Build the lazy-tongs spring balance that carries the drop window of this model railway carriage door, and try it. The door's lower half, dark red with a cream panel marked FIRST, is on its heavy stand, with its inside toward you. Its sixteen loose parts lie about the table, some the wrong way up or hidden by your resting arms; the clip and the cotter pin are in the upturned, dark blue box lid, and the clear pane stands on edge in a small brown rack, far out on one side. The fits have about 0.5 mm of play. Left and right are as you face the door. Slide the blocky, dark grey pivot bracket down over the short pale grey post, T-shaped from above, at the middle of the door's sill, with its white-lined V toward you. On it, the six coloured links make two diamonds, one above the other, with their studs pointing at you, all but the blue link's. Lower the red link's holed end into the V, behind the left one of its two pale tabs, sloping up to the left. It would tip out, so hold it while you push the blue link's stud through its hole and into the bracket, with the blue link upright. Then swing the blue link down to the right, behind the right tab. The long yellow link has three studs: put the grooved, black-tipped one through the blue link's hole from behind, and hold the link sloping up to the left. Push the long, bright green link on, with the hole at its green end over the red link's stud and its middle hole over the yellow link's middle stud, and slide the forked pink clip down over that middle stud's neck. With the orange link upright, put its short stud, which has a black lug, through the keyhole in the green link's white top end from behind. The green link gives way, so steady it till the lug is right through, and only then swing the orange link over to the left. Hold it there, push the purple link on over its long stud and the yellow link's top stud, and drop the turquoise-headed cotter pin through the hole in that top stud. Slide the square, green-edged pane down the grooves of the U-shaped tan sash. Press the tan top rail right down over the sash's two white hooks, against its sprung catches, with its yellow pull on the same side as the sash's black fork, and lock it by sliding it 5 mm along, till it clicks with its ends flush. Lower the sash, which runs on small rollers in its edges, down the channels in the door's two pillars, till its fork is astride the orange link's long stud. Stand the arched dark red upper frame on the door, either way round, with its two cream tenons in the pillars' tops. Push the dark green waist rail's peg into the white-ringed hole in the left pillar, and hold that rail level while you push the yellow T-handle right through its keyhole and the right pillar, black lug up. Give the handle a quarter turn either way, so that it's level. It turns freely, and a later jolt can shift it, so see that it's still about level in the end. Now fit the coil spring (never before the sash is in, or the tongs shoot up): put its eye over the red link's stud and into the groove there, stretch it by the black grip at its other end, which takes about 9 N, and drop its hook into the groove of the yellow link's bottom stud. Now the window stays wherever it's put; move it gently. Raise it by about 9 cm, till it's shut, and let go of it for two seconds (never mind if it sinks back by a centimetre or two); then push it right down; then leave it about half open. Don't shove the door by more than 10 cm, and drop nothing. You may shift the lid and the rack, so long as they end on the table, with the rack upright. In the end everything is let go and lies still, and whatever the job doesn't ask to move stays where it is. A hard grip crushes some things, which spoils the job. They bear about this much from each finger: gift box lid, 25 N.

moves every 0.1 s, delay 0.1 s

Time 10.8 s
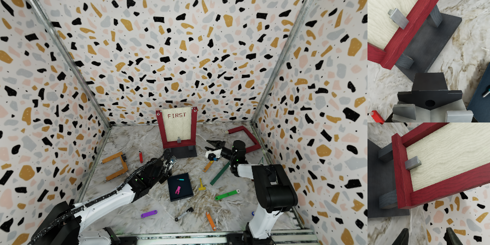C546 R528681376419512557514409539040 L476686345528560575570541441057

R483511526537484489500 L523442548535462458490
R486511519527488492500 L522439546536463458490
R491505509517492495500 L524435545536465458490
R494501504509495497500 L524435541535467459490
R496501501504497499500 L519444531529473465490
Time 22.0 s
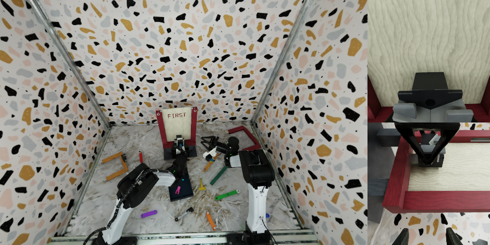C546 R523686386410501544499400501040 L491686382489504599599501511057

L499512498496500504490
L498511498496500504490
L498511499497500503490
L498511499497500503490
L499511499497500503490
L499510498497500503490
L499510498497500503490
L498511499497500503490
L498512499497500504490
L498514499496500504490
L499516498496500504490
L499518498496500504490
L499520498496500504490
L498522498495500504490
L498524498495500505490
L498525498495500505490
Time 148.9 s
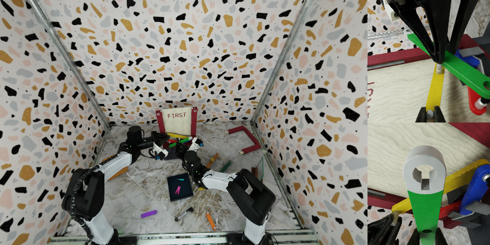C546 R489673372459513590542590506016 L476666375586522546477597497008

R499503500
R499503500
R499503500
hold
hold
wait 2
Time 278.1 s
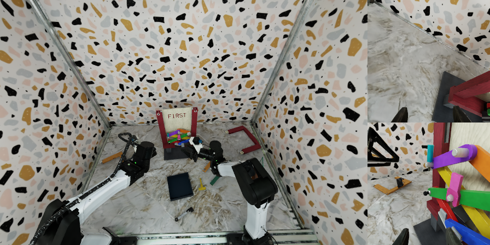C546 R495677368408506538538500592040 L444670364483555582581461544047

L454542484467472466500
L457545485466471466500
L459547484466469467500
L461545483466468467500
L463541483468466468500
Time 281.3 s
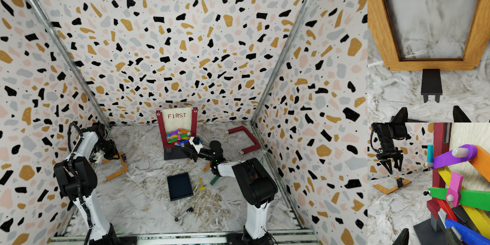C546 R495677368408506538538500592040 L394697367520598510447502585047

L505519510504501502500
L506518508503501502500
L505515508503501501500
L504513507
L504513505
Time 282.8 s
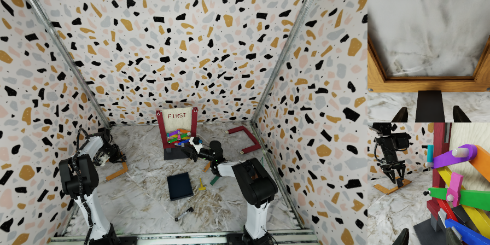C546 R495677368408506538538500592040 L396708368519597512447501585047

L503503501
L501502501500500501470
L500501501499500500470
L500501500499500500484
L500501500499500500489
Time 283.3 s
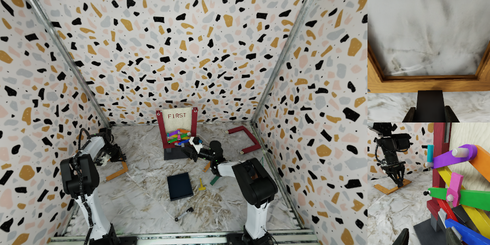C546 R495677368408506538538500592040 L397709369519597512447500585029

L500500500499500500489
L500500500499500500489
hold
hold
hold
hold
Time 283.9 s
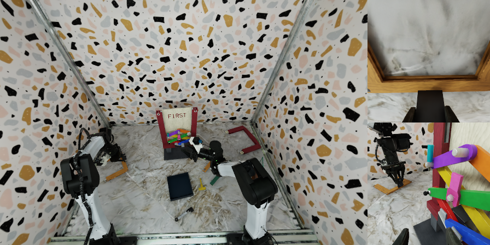C546 R495677368408506538538500592040 L397709369520597511447501585029

L500496498
L501492497498501500490
L502479497499503500490
L503467497499504500490
L508459493503513502490
L512457489506521503490
L521463479509533505490
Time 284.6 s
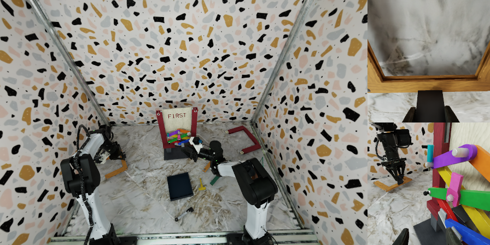C546 R495677368408506538538500592040 L398704369520598509452502588029

L526464474514541506490
L530468470516547507490
L530473474518549507490
L530477478519550507490
L530479480520551507490
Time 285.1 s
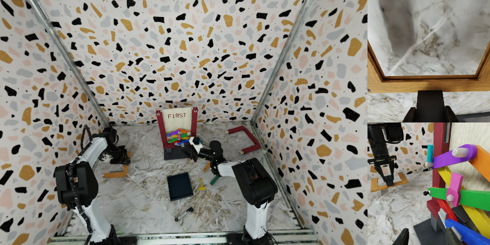C546 R495677368408506538538500592040 L412698357521598506499494600029

R500500500 L529479482520551508490
R500501500 L529478484521551507490
R513505500494506498500 L529479485521551507490
R525509499489511495500 L529480486521551507490
R548511493481520492500 L530480488521551507490
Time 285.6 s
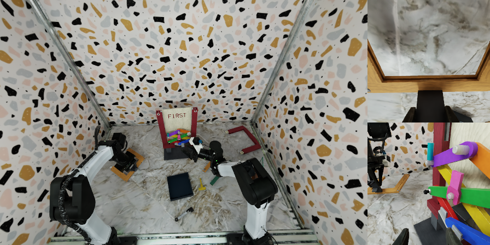C546 R496679367408508539539503592040 L426695346521598507557482580029

R566505491477527489500 L530481489522551507490
R579502487475532488500 L530481491522550506490
R583506484471534487500 L530481492522550506490
R584515479468533486480 L530480494523550506490
R585520475465533486480 L531481495523551506490
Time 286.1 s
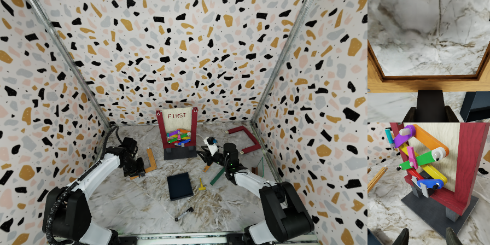C546 R521676363428530563568516571035 L441693338521597510593477528029

R585522472463532487489 L531481496523551505490
R583517470464532488500 L532481498524550505490
R582508471465531488500 L532481499524550504490
R580503469466529489500 L533480500524550504490
R580502467466528489500 L533479502524550503490
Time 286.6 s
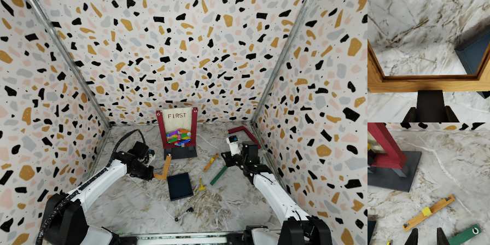C546 R554679357464564568593522529020 L454691331521597513592485465029

R579503464465527490500 L534478503525551503490
R577506463463525491500 L535477505526551502490
R576506462463523491500 L536476506526550502490
R573503463464520493500 L536475509526548500490
R569500465466518494500 L536474511525545500490
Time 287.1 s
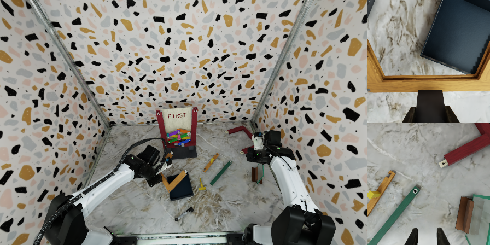C546 R587677351495588546598514485020 L466691327524596515554500416029

R555498472474514496500 L531475514522536498490
R541498478480510497500 L527477514518527497490
R521498481486505498500 L518481513514517496490
R508497486491501499500 L513482513511510495490
R501498488494500500500 L510482512510506494490
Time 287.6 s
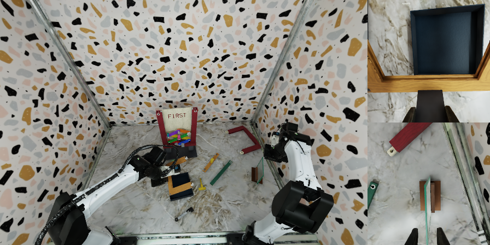C546 R607676347505597524594503466020 L473689327527595517521512403029

R500497490496499500500 L510482512509504494490
R501497493 L510482512509503494490
R501496494 L510482512509502494490
R500497496 L509483511508502494490
R500498497 L506485507506501495490
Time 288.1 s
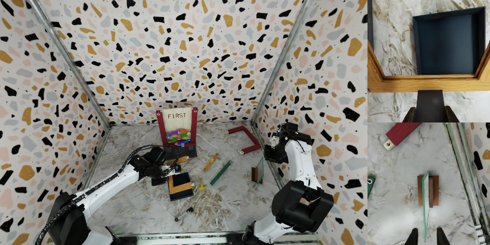C546 R607676345505598520594502467020 L474688328529594520518516403029

R500499498 L504488504504501496490
L502491501502500497490
L501496500
hold
L500501498
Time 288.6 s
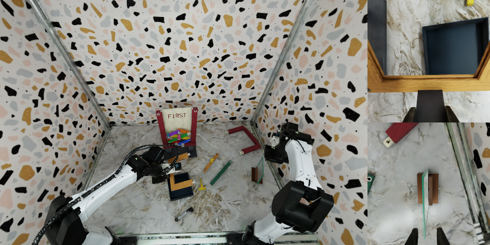C546 R606676344505598519594502467020 L475684330532591525517520404029

L500501498
L500501498
L499502498
L499502498
L499502499
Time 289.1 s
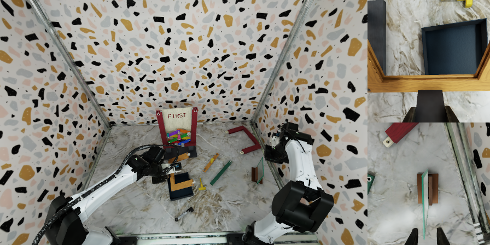C546 R607676344505598519594502467020 L476684330533591524517520403029

L499502499
L499502499
L499502499
L499502499
L499502499
L499502499
L499502499
R500505504501500499500 L499501499
R499510508502500497500 L499502499
R498521511501499495500 L499502499
R497531510500499495500 L499501499
R496526508500499496500 L499501499
R498524508500500496500 L499501499
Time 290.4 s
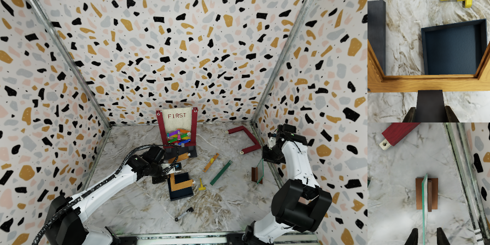C546 R606681346508598520595498468020 L476684330533591524517520403029

R500522507500501497500
R499525505 L500501499
R498523503 L500501499
R498521502
R497519501498500499500
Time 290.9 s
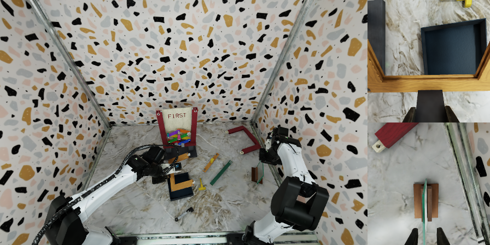C546 R607687348511597521595496468020 L475684330533591524517519403029

R497519500
R496519499497500500500
R496517499
R497516498
R497516498
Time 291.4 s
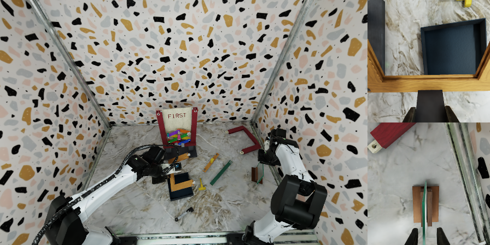C546 R607690348512597521595495468020 L475684330533591524517519403029

R497515497
R497513497
R497512497497500501500
R496511497497500501500
R496511497497500501500
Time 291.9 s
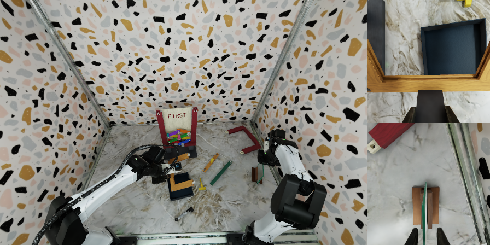C546 R607691348512597520595495468020 L475684330533591524517519403029

R497509497
R497505498499500500480
R499502500500500500480
R499500500500501500493
hold
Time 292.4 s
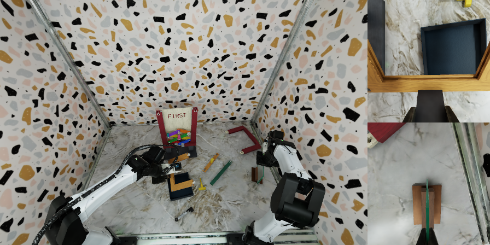C546 R606694348511598518595495468002 L475684330533591524517519403029

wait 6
R499496499
R498492497499499501498
R496480496498499501498
R494469494497499502498
R484455497500497506498
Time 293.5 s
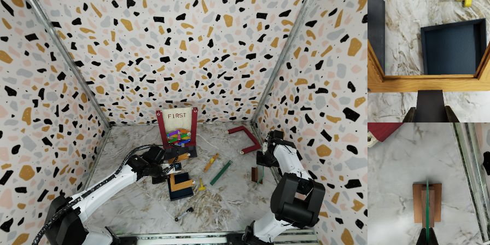C546 R606692347511598517595495468002 L475684330533591524517519403029

R473450498502495511498
R451452495505490521498
R432454492507485529498
R419454489509482535498
R412452489511480538498
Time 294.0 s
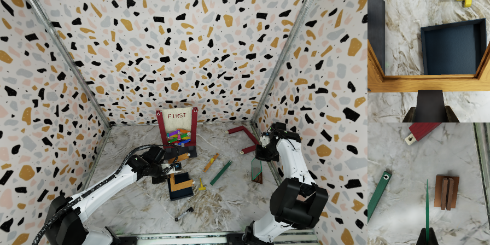C546 R594679348493598520596511476002 L475684330533591524517519403029

R411451490512479540498
R410450490513479541498
R411449490513478541498
R411448488513479541498
R415450487513479540498
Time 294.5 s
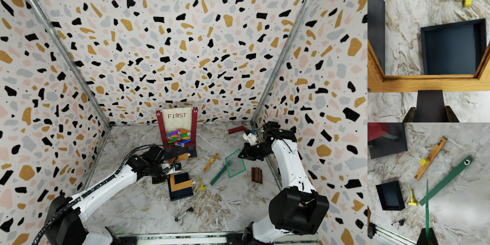C546 R563667345448583522585553501002 L475684330533591524517519403029

R419452486512480539498
R436461488510484532498
R451467491509488526498
R471473495507493518498
R484476497506497513498
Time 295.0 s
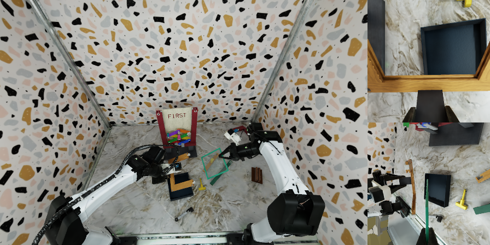C546 R539659341421559512561577520002 L475684330533591524517519403029

R491478497505498510498
R493481497504499508498
R494482496504499507498
R494482496504499507498
R495484496504499506498
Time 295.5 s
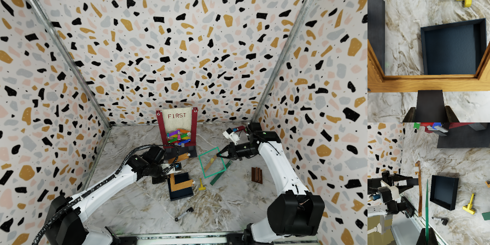C546 R537656341417555512556580522002 L475684330533591524517519403029

R496489497502499505498
R498495499
hold
hold
hold
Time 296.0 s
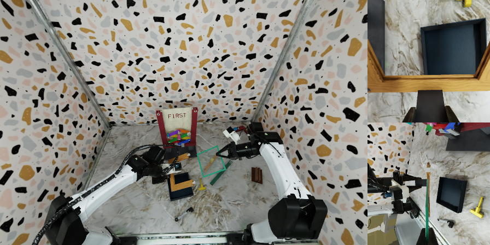C546 R535653340414550513552582525002 L475684330533591524517519403029

R501502501
R501502501
hold
hold
hold
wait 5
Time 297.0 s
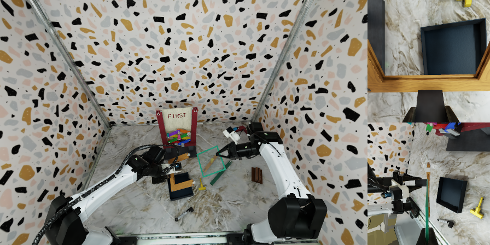C546 R535653340414550513552582525002 L475684330533591524517519403029

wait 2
R499500501
R497502502
R493504502
R490507502
R487510501
R487511500
R491507500
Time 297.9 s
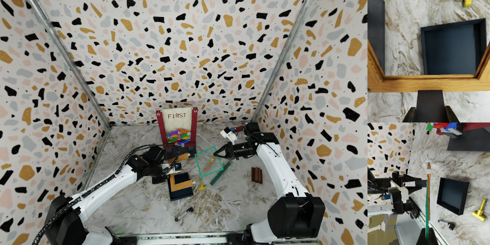C546 R532655341414550511551582525002 L475684330533591524517519403029

R493504499500502499498
R494503498
R494503497
R494503497
R494503497
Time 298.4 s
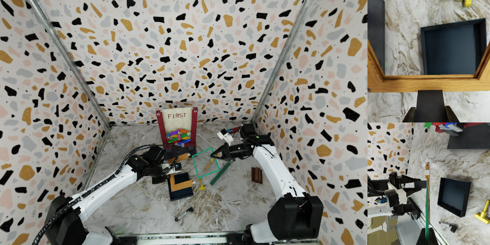C546 R529657341414550511551583523002 L475684330533591524517519403029

R495503497
R495503497
R496502498
R496501498
R497500498
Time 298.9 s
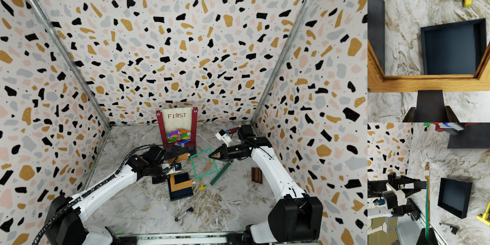C546 R527659341414550511551583523002 L475684330533591524517519403029

R499499497
R500499497
R500500497
R500500497
R500500498
